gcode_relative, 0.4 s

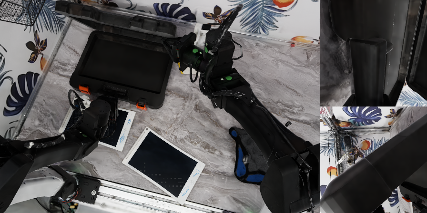R 473 83 240, 47 86 -21, -12 -18 -98, 0. L 332 242 45, 85 4 -52, 52 -1 85, 30. Camera 93 9 752, 32 8 -94, 23 -97 0

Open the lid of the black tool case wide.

T1 G91 G1 X13.2 Y-0.6 Z6.7 A-0.2 B0.5 C0.4 S0.0
T2 G91 G1 X-0.4 Y0.3 Z0.1 A0.0 B0.0 C0.0 S20.0
